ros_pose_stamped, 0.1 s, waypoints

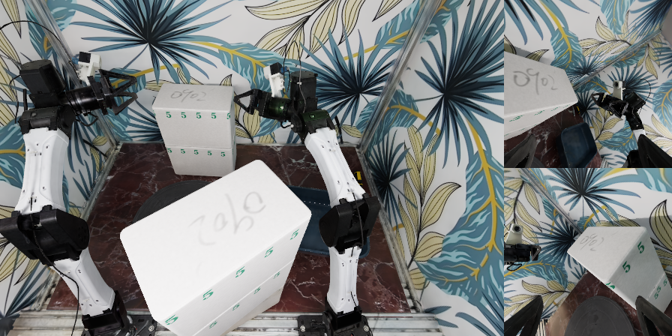R 520 -47 412, 50 84 -20, 61 -51 -61, 94. L 487 258 475, 55 -83 -8, -45 -37 81, 94. Camera -109 -55 877, 63 -1 -78, 0 -100 2
right_pose: {position: {x: 0.5199, y: -0.0469, z: 0.4124}, orientation: {x: -0.762, y: -0.137, z: -0.416, w: 0.478}}
right_gripper: {position: 0.0938}
left_pose: {position: {x: 0.4865, y: 0.2580, z: 0.4746}, orientation: {x: 0.733, y: -0.012, z: 0.387, w: 0.559}}
left_gripper: {position: 0.0938}

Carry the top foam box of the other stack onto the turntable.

right_pose: {position: {x: 0.5622, y: -0.0255, z: 0.3909}, orientation: {x: -0.753, y: -0.119, z: -0.452, w: 0.463}}
left_pose: {position: {x: 0.5467, y: 0.2823, z: 0.4333}, orientation: {x: 0.731, y: -0.042, z: 0.450, w: 0.511}}
